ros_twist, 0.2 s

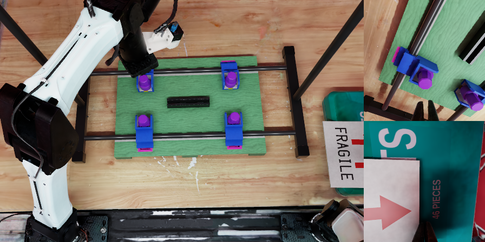R 169 -452 73, 25 -18 -95, -1 -98 19, 3. L 368 120 131, 2 -3 -100, -87 -49 -1, 3. Camera -7 3 846, 32 3 -95, -1 -100 -3

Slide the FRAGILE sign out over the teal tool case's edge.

right_twist: {linear: {x: 0.007, y: 0.014, z: 0.015}, angular: {x: -0.05, y: -0.04, z: 0.00}}
right_gripper: {position: 0.003}
left_twist: {linear: {x: 0.000, y: 0.000, z: 0.000}, angular: {x: 0.00, y: 0.00, z: 0.00}}
left_gripper: {position: 0.003}
